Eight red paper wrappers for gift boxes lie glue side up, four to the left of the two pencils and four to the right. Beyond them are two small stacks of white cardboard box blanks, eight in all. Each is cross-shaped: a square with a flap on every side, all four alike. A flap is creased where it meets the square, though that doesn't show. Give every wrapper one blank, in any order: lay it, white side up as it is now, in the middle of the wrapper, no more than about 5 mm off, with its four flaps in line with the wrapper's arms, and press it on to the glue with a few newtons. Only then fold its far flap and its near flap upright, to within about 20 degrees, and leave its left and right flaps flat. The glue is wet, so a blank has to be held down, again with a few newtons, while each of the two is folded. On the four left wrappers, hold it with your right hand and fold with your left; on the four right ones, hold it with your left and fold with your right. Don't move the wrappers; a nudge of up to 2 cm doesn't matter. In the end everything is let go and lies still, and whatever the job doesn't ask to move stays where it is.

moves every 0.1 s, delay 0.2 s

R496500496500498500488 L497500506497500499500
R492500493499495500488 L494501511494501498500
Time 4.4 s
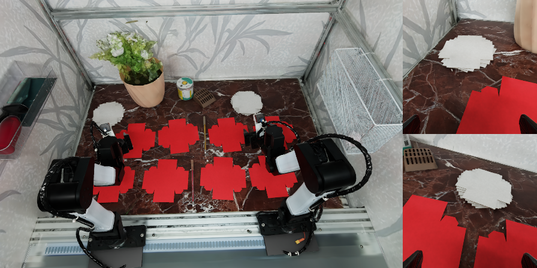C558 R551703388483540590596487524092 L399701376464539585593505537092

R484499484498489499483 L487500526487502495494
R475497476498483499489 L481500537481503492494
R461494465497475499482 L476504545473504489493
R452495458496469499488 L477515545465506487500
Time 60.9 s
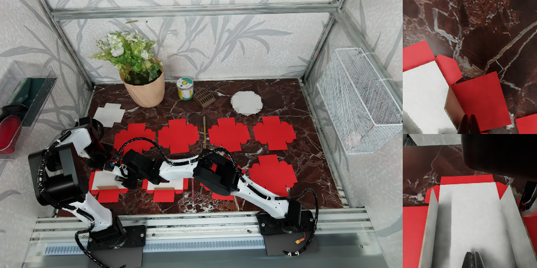C558 R405719337416554503505502600001 L396715349497600502530499595000

R513537499497502490500 L499499502
R513537498498501490500 L499500502
R513537499498501490500 L499500502
R513537499498502490500 L500500502
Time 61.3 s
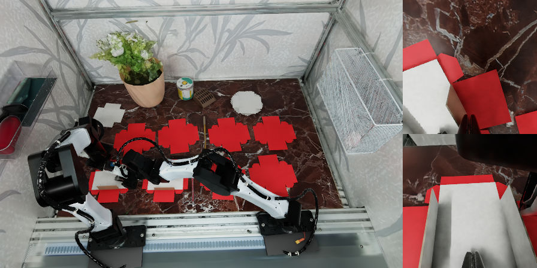C558 R405719337416554503505502600001 L396714349497600502531499595000

R513537499498501490500 L500500502
R513537499497501490500 L500500502
R513537500498502490500 L500500502
R513537499498501490500
R513537499497501490500
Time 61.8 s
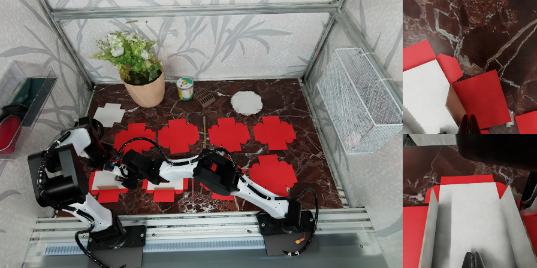C558 R405719337416554503505502600001 L396714349496600502531499595000

R513537499498502490500
R513537498498501490500
R513537498498501490500
R505511502500501497500 L500496503502500500500
R496485503502500505500 L499492506503499500500
R494458504503500510500 L498485513507501501500
R491431505505499516500 L498480519510503501500
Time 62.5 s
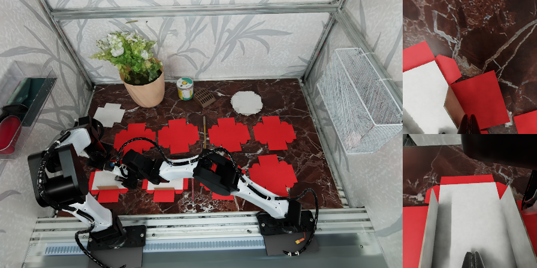C558 R405719337416554503505502600002 L395714350496600503531498595000

R496417503504499517500 L495478531511509502500
R499403503504499518500 L493478540512515503500
R504395505505500519500 L492485548511523504514
R508394508505500519500 L493494550508529505511
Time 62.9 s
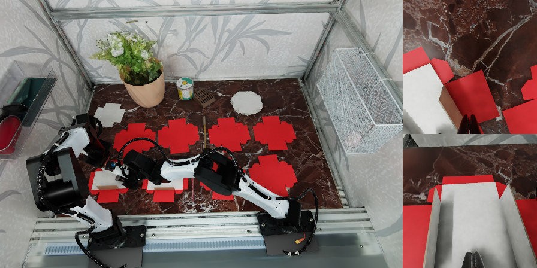C558 R406717336415553503505502600002 L394709353494599510535492593000

R518414513504501516500 L495503555505536506524
R525435517503502513500 L496505559505540508515
R537454522502503510500 L498503565506544509524
R544462525502504508500 L499501567507546509516
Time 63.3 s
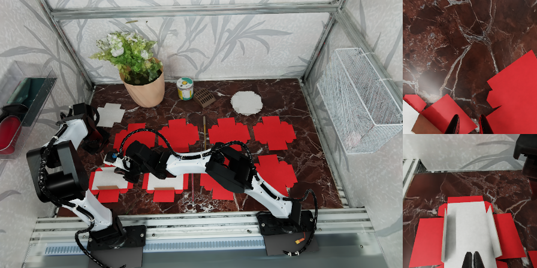C558 R412701338412548506507500600002 L391706367492598520558489580022

R554462529503505508500 L496503568508547509524
R558457533504506509500 L495506567507547509516
R564455537505506509500 L490511562507546509523
R567457539506506509500 L487514558506544509516
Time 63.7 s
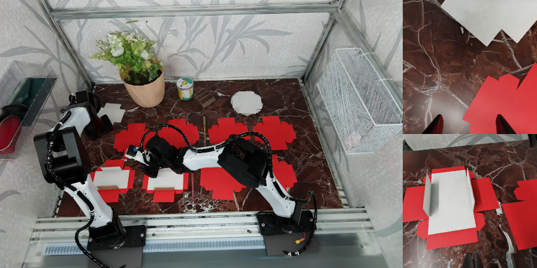C558 R431706346417555511515504599002 L388706386493596528587492549052

R568463539507505508500 L481516550506539507513
R567468537507504506500 L474516543505535506505
R556469531508502506500 L473516531504527504500
R548470527508501506500 L476517522503521502500
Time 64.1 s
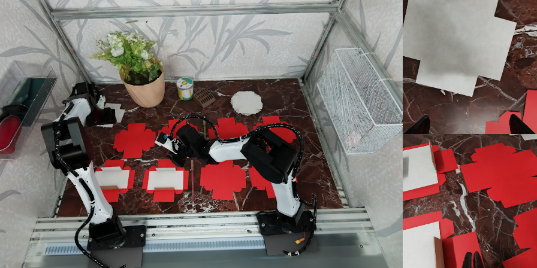C558 R458706358421559520528506596002 L384710403497594535599499510074

R528469517508498506500 L489516512501515500500
R514470509508496506500 L498515508500510499500
R500469504508495507500 L503512506500507498500
R495469500507495507500 L504510506501504497500
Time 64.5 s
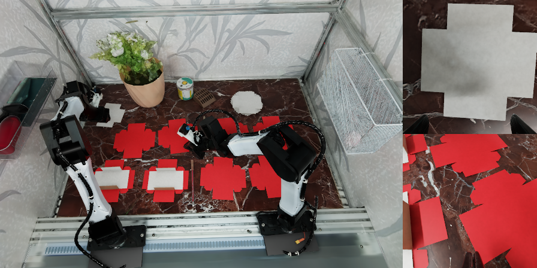C558 R476707368424560526535505593002 L375712408499593537600504492076

R493468501507495507500 L504509506501503497500
R492468501507496507500 L504509506501502496500
R492467502507496508500 L503509506501502496500
R492467502508496508500 L503509506501502497500
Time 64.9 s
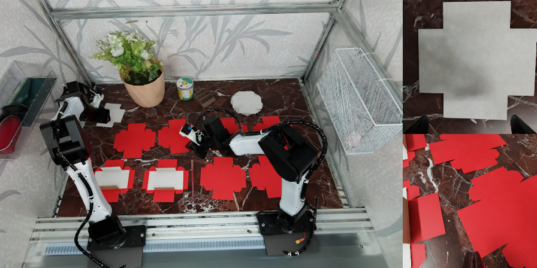C558 R478707367424561524534505594002 L375713408500593537599505489076

R493470503507497507500 L502508506501502497500
R493479503506498505500 L500505505
R495490503503499503500 L499500505
R497496503 L498497503
